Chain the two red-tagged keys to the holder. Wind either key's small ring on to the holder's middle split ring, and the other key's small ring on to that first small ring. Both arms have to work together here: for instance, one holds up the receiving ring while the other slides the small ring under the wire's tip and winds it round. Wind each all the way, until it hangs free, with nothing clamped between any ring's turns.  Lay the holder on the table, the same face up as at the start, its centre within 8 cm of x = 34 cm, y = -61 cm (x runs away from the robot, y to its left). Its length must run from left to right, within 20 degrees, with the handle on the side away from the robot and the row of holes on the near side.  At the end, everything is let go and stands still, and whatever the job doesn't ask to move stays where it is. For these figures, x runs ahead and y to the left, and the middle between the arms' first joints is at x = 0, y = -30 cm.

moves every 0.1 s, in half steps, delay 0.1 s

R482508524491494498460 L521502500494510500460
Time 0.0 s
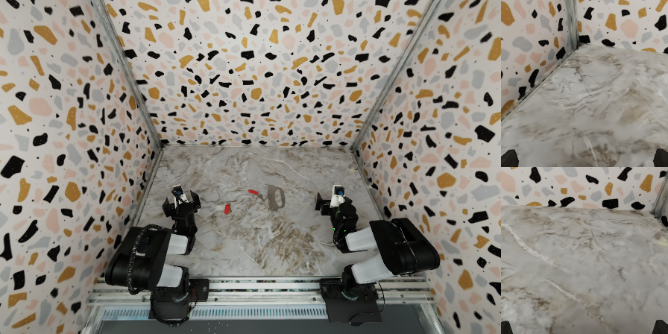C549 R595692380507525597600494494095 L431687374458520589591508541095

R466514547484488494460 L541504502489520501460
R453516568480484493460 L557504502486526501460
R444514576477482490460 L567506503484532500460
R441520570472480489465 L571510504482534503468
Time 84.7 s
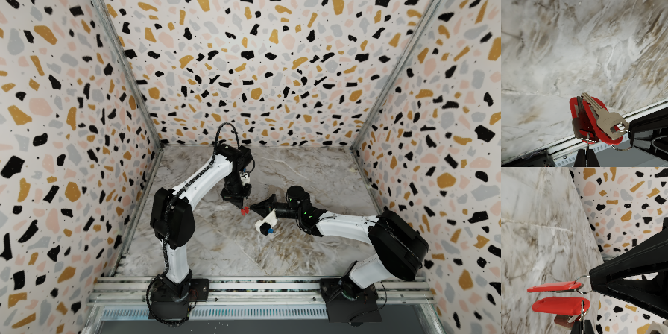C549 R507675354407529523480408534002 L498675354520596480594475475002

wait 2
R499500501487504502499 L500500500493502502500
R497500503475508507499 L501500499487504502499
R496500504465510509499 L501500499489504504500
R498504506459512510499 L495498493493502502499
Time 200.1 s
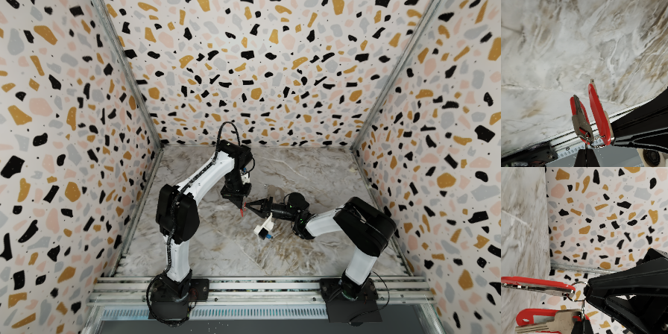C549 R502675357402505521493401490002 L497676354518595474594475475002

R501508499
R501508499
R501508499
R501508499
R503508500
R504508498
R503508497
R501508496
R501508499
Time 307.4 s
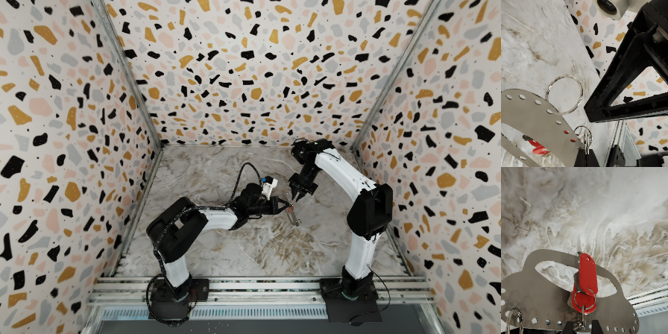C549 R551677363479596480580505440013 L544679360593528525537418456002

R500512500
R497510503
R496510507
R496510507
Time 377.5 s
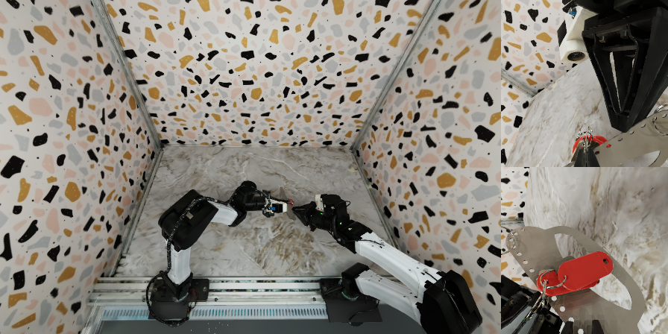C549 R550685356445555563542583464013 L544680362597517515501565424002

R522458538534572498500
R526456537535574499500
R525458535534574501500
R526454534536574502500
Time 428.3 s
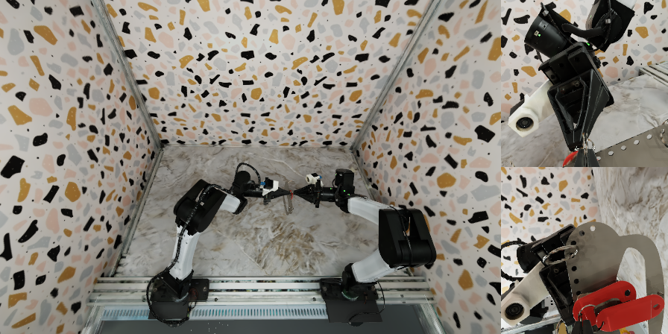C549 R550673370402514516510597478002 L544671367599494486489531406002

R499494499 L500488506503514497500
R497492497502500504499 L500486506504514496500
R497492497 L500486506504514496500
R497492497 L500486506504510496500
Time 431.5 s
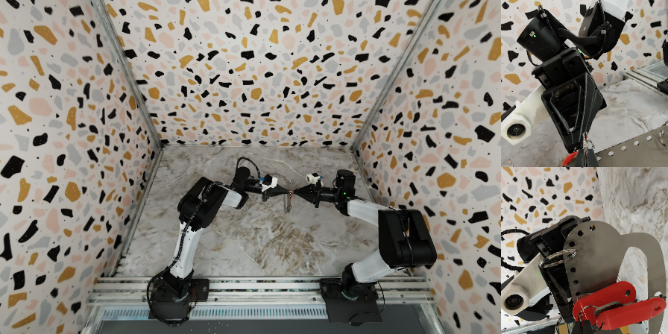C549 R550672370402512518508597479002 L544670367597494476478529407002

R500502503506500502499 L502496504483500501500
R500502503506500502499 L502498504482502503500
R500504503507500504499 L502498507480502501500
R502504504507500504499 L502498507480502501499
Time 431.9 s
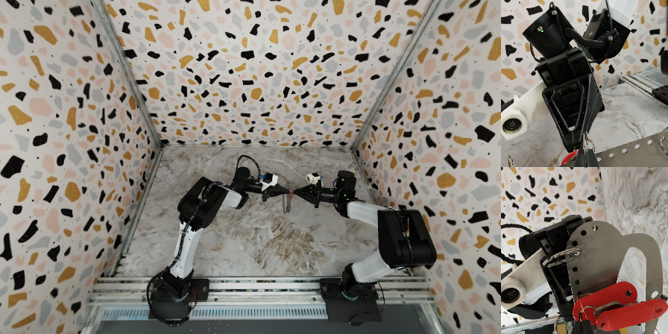C549 R550672369402510519507598482002 L544670367597493476477520405002

R500504506507500504499 L502500507480502501499
R500508506504500504499 L502502507480502501499
R500508506504500504499 L503504508479502503499
R502510507506500502499 L503506508479502503499
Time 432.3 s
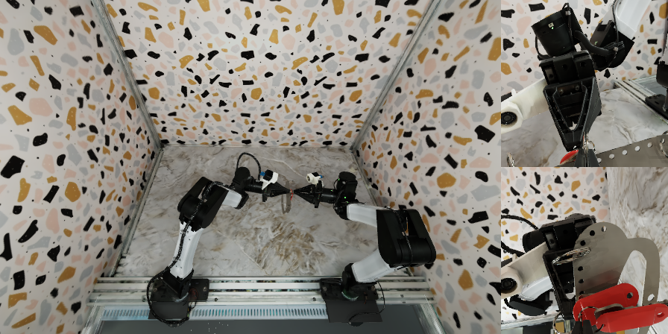C549 R550671369402507519505599486002 L544669367597492475476510403002

R502510507 L502506510480502504499
R502512507506502502499 L504506511482502503499
R502512507 L504508511486502501499
R502514507 L503510508492500501499
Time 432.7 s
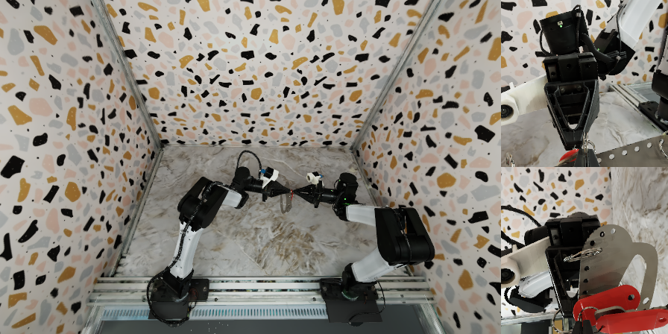C549 R550670369402505518503599490002 L544668368597492475475500403002

R501514508 L503508508
R501514508 L502510510
R501514508 L502510510
R501514508 L503510508
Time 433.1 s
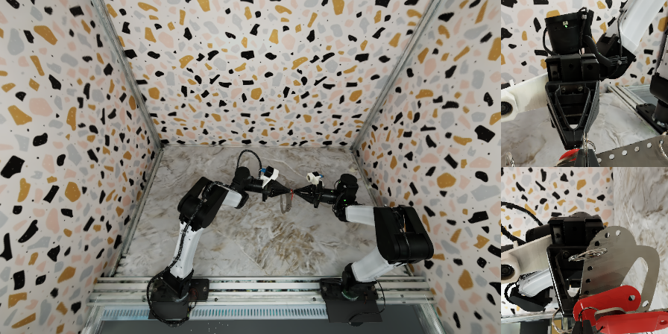C549 R550670369402504519503600491002 L544668368597492475475497403002

R501514508 L503510508
R501514508 L502510510
R503514508 L503510508
R506512508 L503510508
R508512509 L503510508
R510512509 L503510508
R512512508 L502510507
R512512508 L500510506
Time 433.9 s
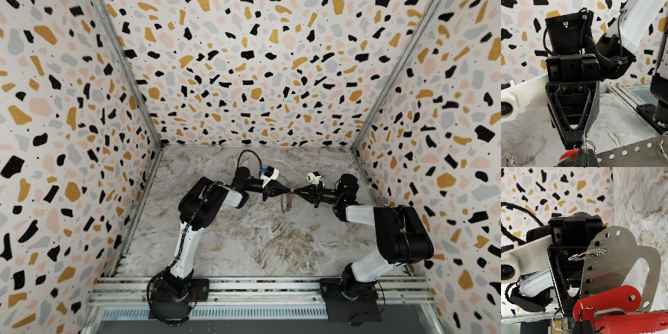C549 R551670369402504519502600491002 L544668368596491475475498403002

R510512506 L499508504
R509510508 L498508506
R507510507 L498506506
R507510507 L498506506
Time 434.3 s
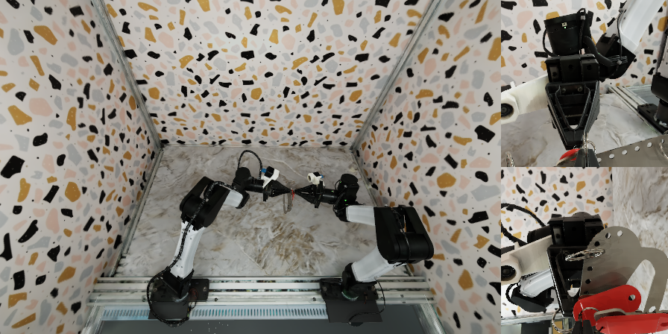C549 R551671369402504519502599490002 L545669368596491475475499403002

R507508507 L497506503
R507508507 L497506503
R507508507 L497504503
R507506507 L497502503
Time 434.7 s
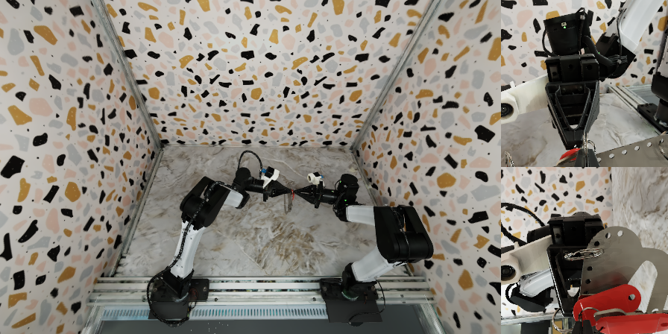C549 R551671369402504519503599490002 L545669368596491475475499403002

R506502505 L497500503
R502500504 L497498503
L496498502
L496498502
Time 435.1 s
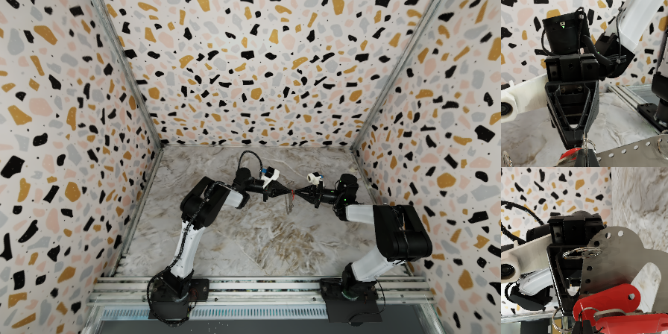C549 R551672369402504518503599490002 L545670368597491475475498403002

L496498502
L496498502
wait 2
R502500504498502496499
R502500507498502493499
R502498507498502490499
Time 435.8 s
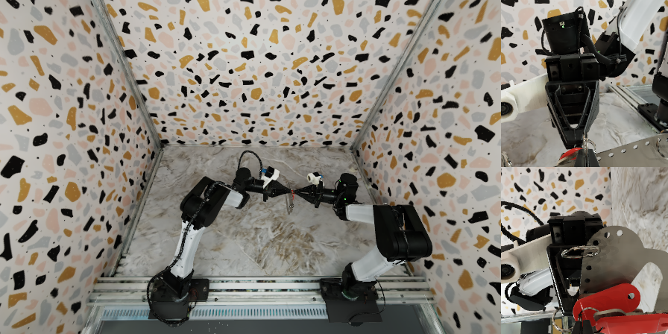C549 R551672370402505517504599489002 L545670369597491476476497403002

R502498507498502490499 L498498496
R503496503496504480499 L498498493
R504496501495504472499 L498498493
R506496500495506466499 L499498492
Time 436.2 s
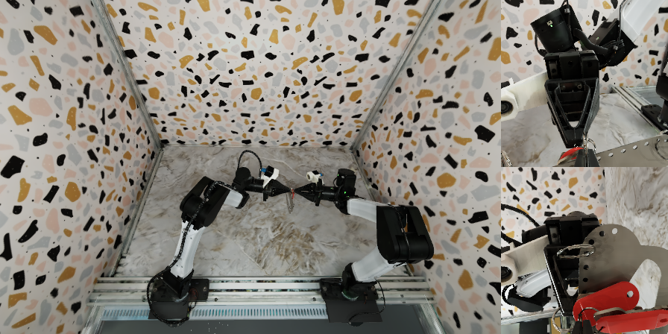C549 R551671371402510515508599487002 L545669370597491478478497403002

R508498497495506461499 L499502489499506501499
R508500494496506459499 L501506487497508503500
R509500492496504456499 L501506487497508503499
R509500492497504455499 L501506487497508503499
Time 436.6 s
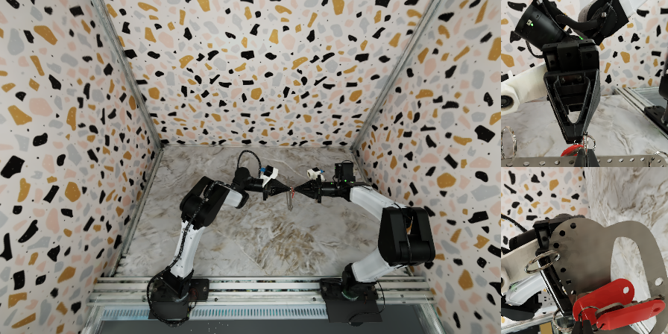C549 R551670371404524514522596483002 L544669370597490479479499402002

R512500495497504452499 L502506489497508503499
R512502495498504463499 L502506489497506503499
R513502498500506473499 L502506491
R510504498502504483499 L502506494
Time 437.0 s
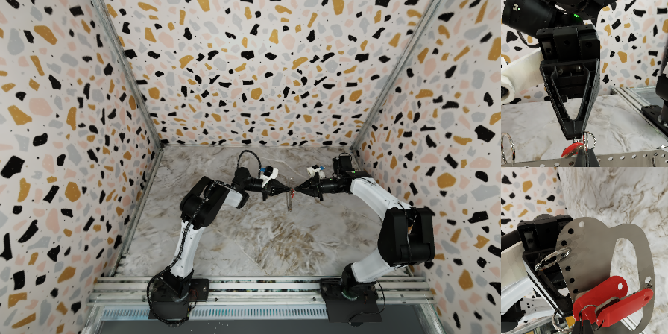C549 R551669371409539513537591481002 L544669369597490477477499403002

R510502501502506486499 L503504497
R510500504503506487499
R510500504503506487499
R509498505505504488499
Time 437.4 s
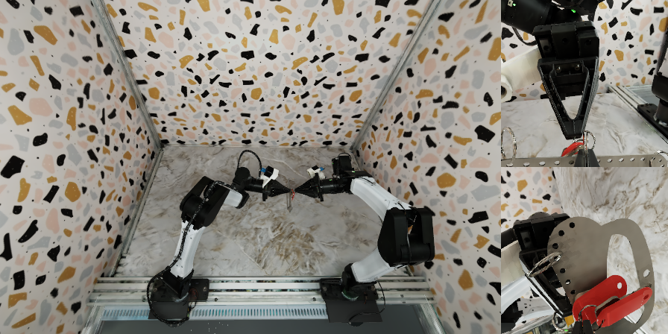C549 R551670370410541512538590480002 L544669369597491475475497403002

R509498505506504490499
R507498507507504493499
R507498507504504496499
R505498507
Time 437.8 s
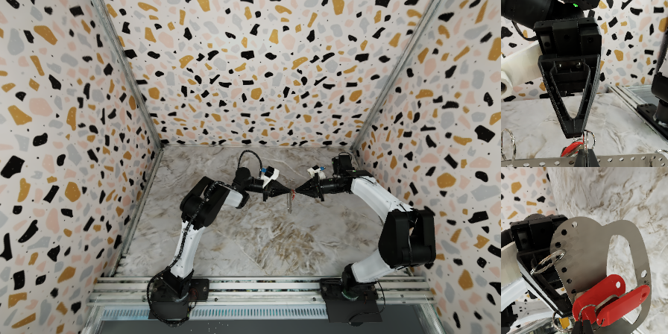C549 R552669370412545513542589480002 L545669369597491475475497403002

R505500507
R505500507
R505500507
R502500504500498500499 L497500500503500500500
R499502501500494500499 L496502499504500498499
R496504499500490500499 L496502496506502500500
R493506499496486502499 L494506495507502501499
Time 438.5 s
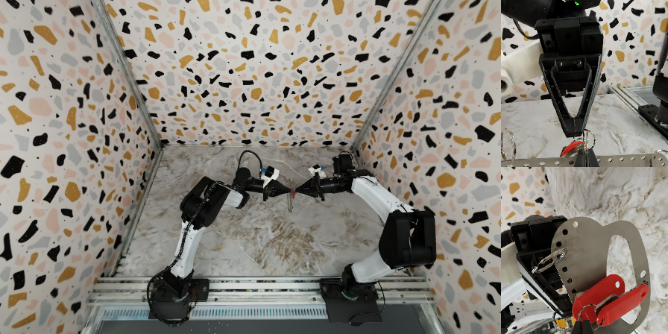C549 R552669370412546513544588482002 L545669369597491476476498403002

R491512495493482502499 L491510492507504501499
R488514489492478503499 L489512488509504502500
R486514485492476503499 L488512484510506504499
R485516481490476505499 L486514480511506502499
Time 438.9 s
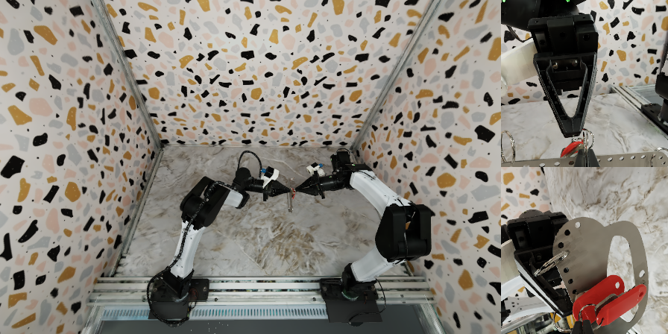C549 R552669370413548506547587486002 L545670369597491477477501403002

R485514478489476506499 L486512480513508503499
R484514475488474508499 L486510477513510503500
R483514474485474508499 L484510475513510503499
R481514473483474507499 L484510475514510502500
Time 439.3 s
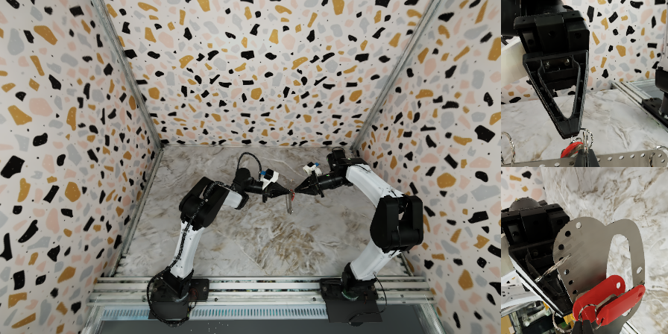C549 R551670370413549497549587491002 L544671368597493476477504403002

R483512474485482508499 L485508478511510502500
R487508475485488508499 L488506481509508502500
R490506478485494508499 L490504481506508502500
R492506482483496507499 L492504485504508501500
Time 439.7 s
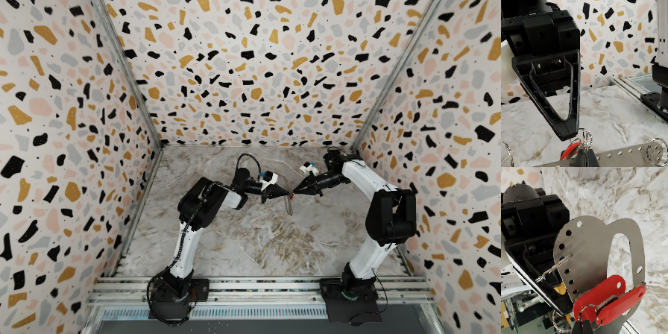C549 R550671369413549491549587495002 L543671366597494475475508403002

R492508485483498507499 L492504488503508503500
R492508485483498507499 L492504488501506501500
R493508486485498505499 L494504489501506501500
R494506489488498505499 L494502492
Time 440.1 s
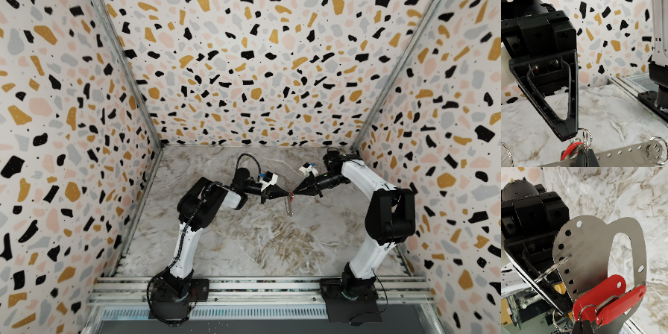C549 R550671368413548489549587493002 L543671366596495473474508404002

R494502492492500503499 L494500495
R496500496 L497498497
L497498500
hold
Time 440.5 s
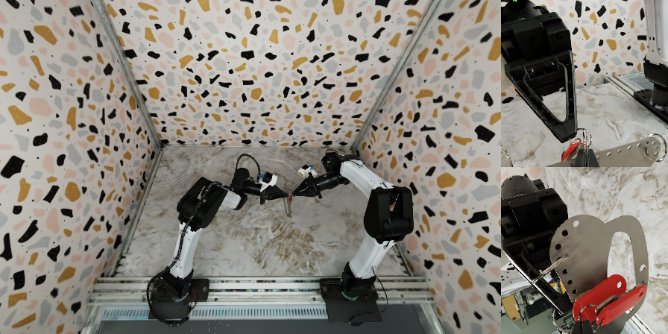C549 R549672367412546487547588490002 L542672365596495471472508404002

hold
hold
R500502497
R498502496
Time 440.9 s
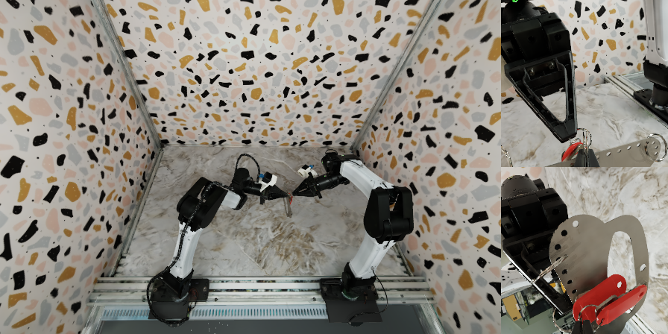C549 R549672367412546487547588489002 L542672365596495471471508405002

R498502496
R497502497
R497500497
R498502496
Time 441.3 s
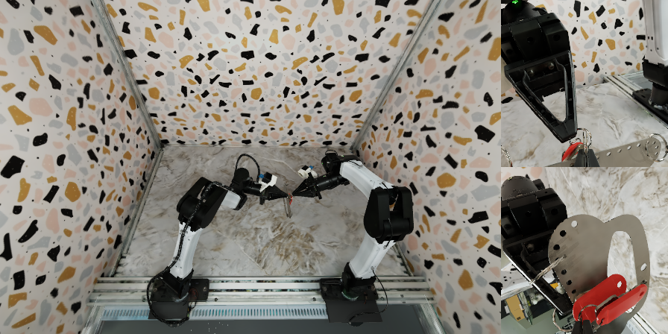C549 R549672367412545487546588487002 L542672365596495471471508405002

hold
R500500497505498497499
R500500497505498497499 L503496503
R501500496505498497499 L503496503
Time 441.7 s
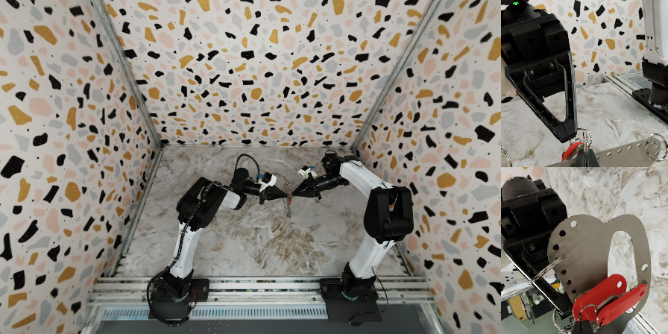C549 R549672367411544487546588486002 L542672365595495471471508405002

R501500496505498497499 L503496503
R500500497505498497499 L503496503
L503498503
hold
hold
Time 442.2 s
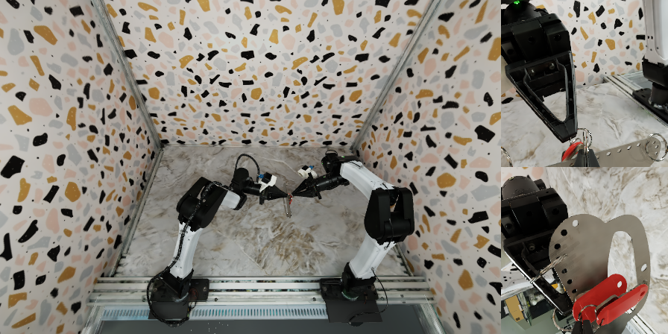C549 R549672367412545487546588488002 L542672364595495471471509405002

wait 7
R500502497
R498502496
R498502496
R497502495
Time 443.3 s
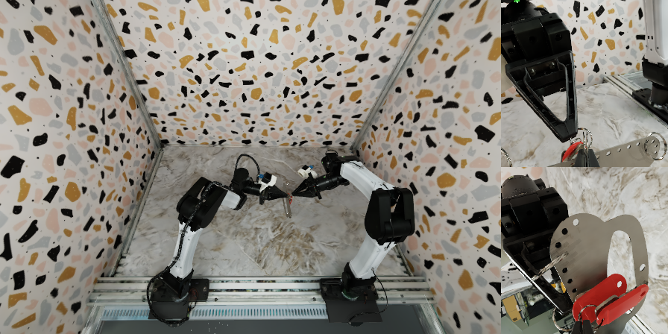C549 R549672366412545488547588490002 L542672364595495470471509405002

R497502495
R495502493
R495502493
R494502495
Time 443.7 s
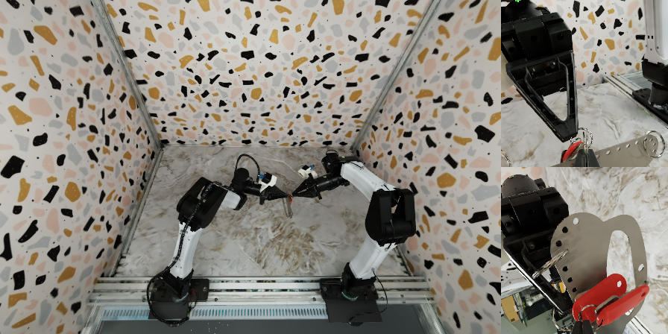C549 R549672366412546488547588491002 L542672364595495470471508405002

R494502495
R494502495
R496502496
R496500496
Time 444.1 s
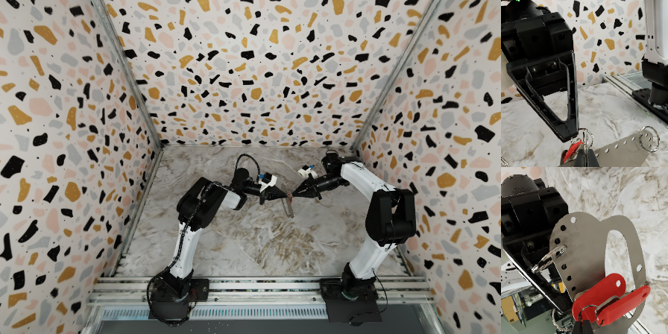C549 R549672366412546488547588491002 L542672364595495470471508405002

R496500496
R496500496
R497500495496498499499 L499498501503498500500
R497500495496496496499 L500500500
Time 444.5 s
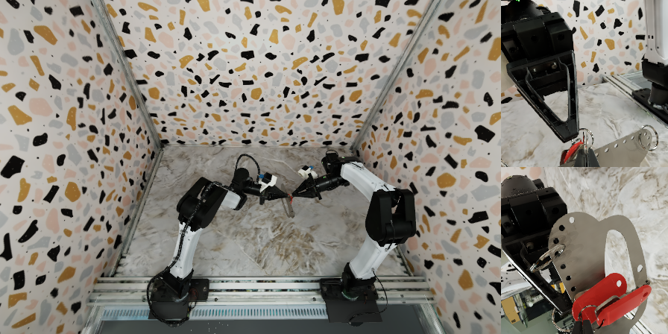C549 R549672366412546488547587490002 L542672364595495470471508405002

R498498493495494493499 L499500499506498500500
R498496493494494492499 L499500499507500498500
R498498490492492491499 L497500497508500499499
R498498487490492491499 L497502495508500499500
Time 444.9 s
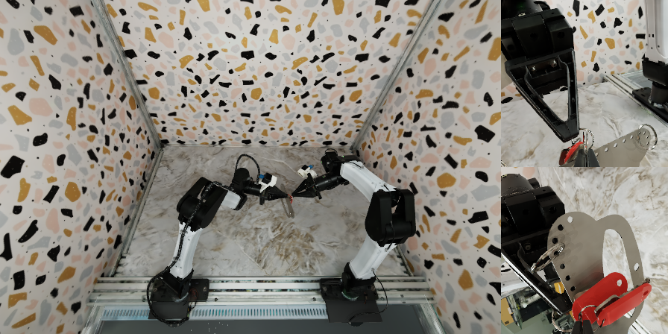C549 R549672366414550487551585492002 L542672364595496470471509405002

R496500486487492491499 L497504495511500499500
R495500485487492491499 L497504492510500501500
R495502482484492491499 L495504490510500501500
R494500479484492491499 L494504489510502501499
